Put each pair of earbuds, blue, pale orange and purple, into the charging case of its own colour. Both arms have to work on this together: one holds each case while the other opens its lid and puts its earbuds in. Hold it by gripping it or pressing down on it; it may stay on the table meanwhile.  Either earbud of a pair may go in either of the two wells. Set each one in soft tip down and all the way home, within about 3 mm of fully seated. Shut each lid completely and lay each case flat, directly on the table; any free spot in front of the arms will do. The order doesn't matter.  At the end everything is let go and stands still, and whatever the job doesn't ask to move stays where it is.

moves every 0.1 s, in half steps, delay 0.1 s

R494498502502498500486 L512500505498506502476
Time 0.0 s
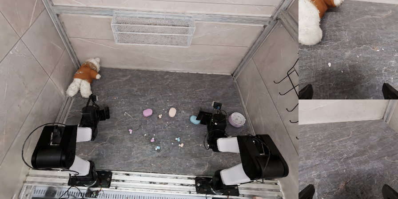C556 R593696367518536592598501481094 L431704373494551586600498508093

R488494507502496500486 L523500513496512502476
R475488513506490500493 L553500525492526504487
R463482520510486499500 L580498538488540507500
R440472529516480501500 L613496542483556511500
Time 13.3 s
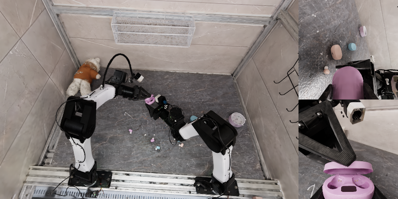C556 R506686374434506574575504566059 L504680377591541503539416463040

L500500502494500496520
L500500500494500498520
L500498500498500500513
R500504498 L500492500
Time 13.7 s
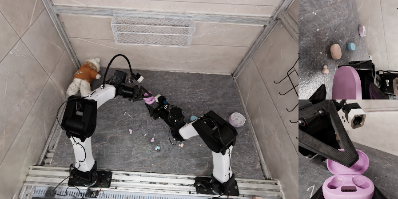C556 R506686374434505575575503566059 L504681377592540502538414467058

R500504500 L500490500
R500504500 L500492500
R500504500 L500494498
R502504500 L500494498
R500504500 L496494498
R500504502 L492492500
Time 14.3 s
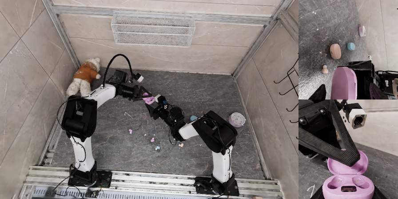C556 R506686374433505574575503567059 L505681377592540502538413468059

R503494520500494502490 L472484500
R504482538502488504490 L456478498
R514486569504480506490 L455492482497502520490
R531506596502474504490 L464508462492502538490
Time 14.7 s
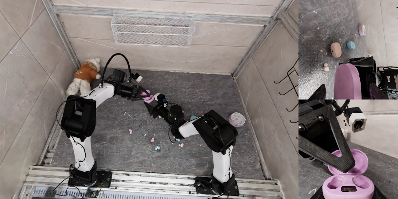C556 R505682376430502571571503570059 L501680377591540501538414468057

R537554592498472500490 L482536429488506565494
R536592572494470496490 L489562404483508583500
R520598535492472494490 L478576391483514595500
R511578513494476496490 L458580390488518601500
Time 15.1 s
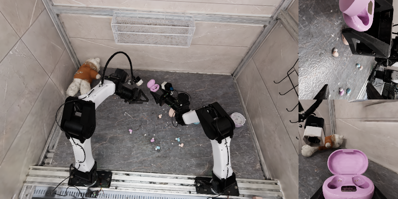C556 R513682393426497567567502574059 L500683371581558496555422471050

R500540496498482498490 L428576396492522605500
R500520496500488500490 L410566399496526606500
R502516498 L397552408500532604500
R504518500 L389542414502538604500
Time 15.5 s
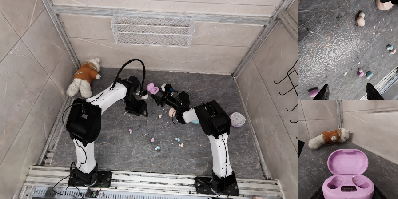C556 R512689394418500558558503582059 L496696353541590482582455464050

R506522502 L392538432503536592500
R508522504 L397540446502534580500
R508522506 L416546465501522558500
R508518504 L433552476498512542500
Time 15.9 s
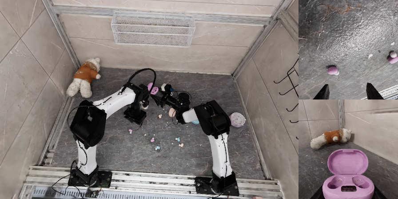C556 R512689393418499557556502582059 L488700344506598481585485450050

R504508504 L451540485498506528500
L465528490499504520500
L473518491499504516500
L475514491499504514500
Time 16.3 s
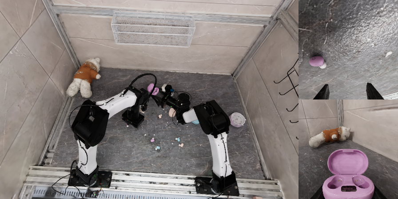C556 R513692394418500557557503582059 L483705342494598481584495446050

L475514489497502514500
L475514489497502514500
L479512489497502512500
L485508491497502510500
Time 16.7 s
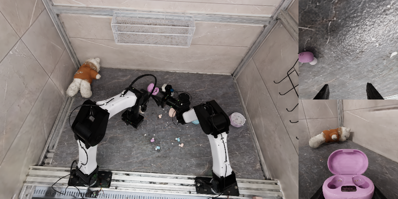C556 R513692394418500557557503582059 L482706342491598482584497445050

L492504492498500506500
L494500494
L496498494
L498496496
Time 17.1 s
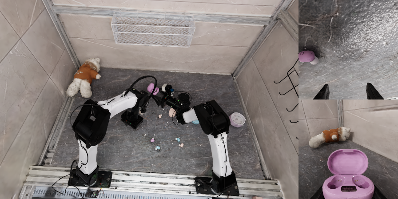C556 R513692394418500557557503582059 L480707341487597481583500444050

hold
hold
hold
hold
